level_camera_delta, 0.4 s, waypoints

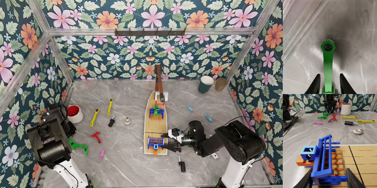R 118 841 354, -96 26 6, 6 1 100, 55. L -411 878 393, -9 100 1, 71 5 70, 35. Camera 900, 0 78 63, 100 0 0

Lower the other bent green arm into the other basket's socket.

R500500500500500500489 L502502496498500498501
